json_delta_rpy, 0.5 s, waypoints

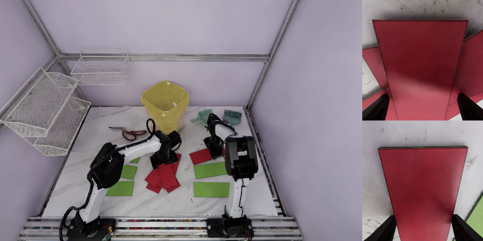R 373 -266 19, -1 0 -100, -95 -31 1, 73. L 293 0 24, -2 1 -100, 34 -94 -2, 85. Camera -109 -81 905, 63 -1 -78, 0 -100 1

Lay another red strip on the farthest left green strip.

{"right": {"position": {"x": -0.1, "y": -0.1, "z": -0.4}, "rotation": {"roll": 0.0, "pitch": 0.0, "yaw": 0.2}, "grip": 0.96}, "left": {"position": {"x": 0.4, "y": -0.4, "z": 0.3}, "rotation": {"roll": 0.0, "pitch": -0.1, "yaw": -0.1}, "grip": 0.73}}
